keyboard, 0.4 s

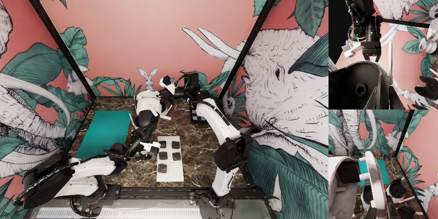R -23 444 469, -94 27 22, 18 -19 97, 14. L -61 523 323, 63 -31 71, 31 94 14, 16. Camera 795, 1 77 64, 100 -1 0

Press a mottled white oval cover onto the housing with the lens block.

R> a14 f1 s3 e1 x14 L> a8 r3 w6 k1 q3 l2 x16
